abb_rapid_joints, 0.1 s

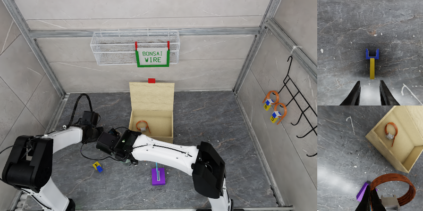R joints 67 111 99 -65 28 19, 236 50 168, 50 -1 -87, 61 -71 36, 5. L joints -9 98 53 -18 -9 -16, 384 268 49, 46 9 -88, 17 -99 -1, 32. Camera -129 -58 885, 65 0 -76, -1 -100 -1
T_ROB_R: MoveAbsJ [67.3,111.3,98.7,-65.3,27.8,19.0], vmax, fine, tool0;
T_ROB_R: g_MoveTo 4.6;
T_ROB_L: MoveAbsJ [-9.2,98.2,53.1,-18.1,-9.3,-15.8], vmax, fine, tool0;
T_ROB_L: g_MoveTo 32.1;

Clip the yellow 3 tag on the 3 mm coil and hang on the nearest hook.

T_ROB_R: MoveAbsJ [67.3,111.5,98.6,-65.2,27.5,19.2], vmax, fine, tool0;
T_ROB_R: g_MoveTo 0.0;
T_ROB_L: MoveAbsJ [-8.6,100.6,53.4,-14.3,-8.1,-14.7], vmax, fine, tool0;
T_ROB_L: g_MoveTo 31.9;
